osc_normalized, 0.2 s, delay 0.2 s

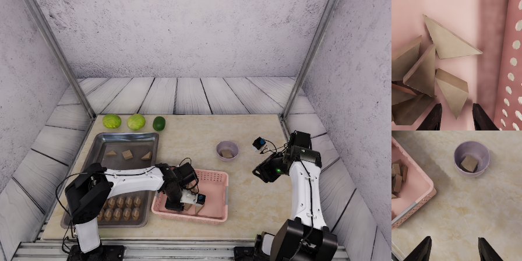R 266 -312 190, 43 37 -82, 64 -77 -1, 54. L 187 2 28, -2 -16 -99, -99 15 -1, 35. Camera -166 -79 887, 67 2 -74, 1 -100 -2

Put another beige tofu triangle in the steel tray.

[0.000, 0.000, 0.000, 0.000, 0.000, 0.000, -0.29, 0.000, 0.000, 0.000, 0.000, 0.000, 0.000, 0.22]
